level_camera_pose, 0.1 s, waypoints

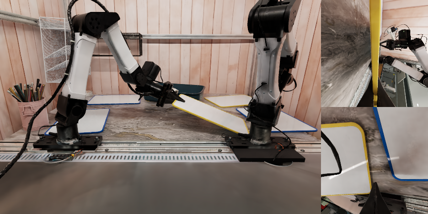R 363 268 717, -31 95 6, 90 32 -30, 0. L 86 220 795, 90 33 -28, 33 -94 -6, 6. Camera 314, 0 29 96, 100 0 0
R591567429469595506590532470000 L521555449590533472533406494006

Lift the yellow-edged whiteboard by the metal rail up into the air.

R593557428468595505591532472000 L519543451591532473531405492000
